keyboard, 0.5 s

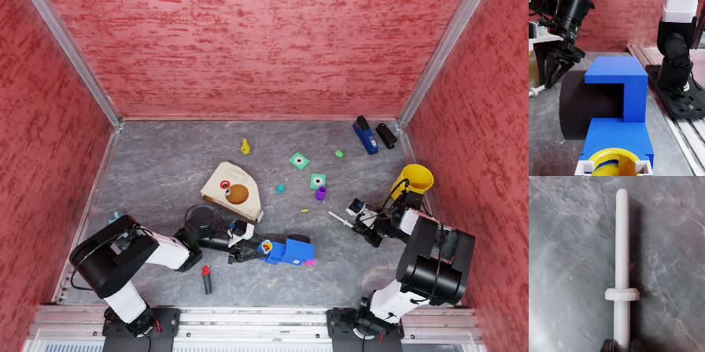R 289 906 359, -49 81 33, 57 0 82, 8. L -7 800 258, 98 13 -15, -14 -8 -99, 36. Camera 924, -1 85 52, 100 1 0

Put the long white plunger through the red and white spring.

R> a18 r47 s6 x8 L> x36
